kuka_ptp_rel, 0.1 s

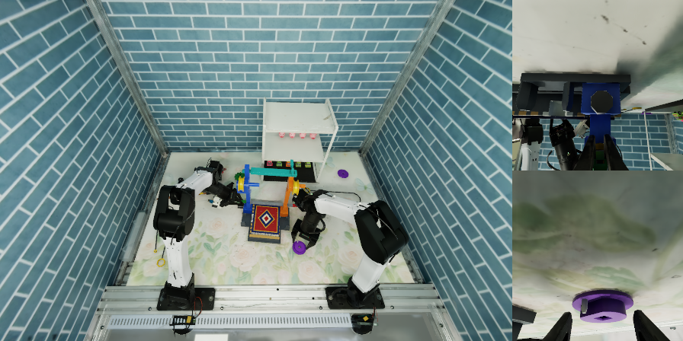R joints 29 103 61 -60 -19 57, 193 -134 25, -34 19 -92, -50 -87 0, 56. L joints -10 118 84 -53 47 -97, 361 116 71, -10 -72 -68, 99 -9 -4, 10. Camera -122 58 892, 63 -1 -78, -1 -100 0

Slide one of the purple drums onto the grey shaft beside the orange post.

R: PTP_REL {A1 0.00, A2 0.03, A3 -0.09, A4 0.02, A5 0.00, A6 -0.03}
L: GRIP(0.0)
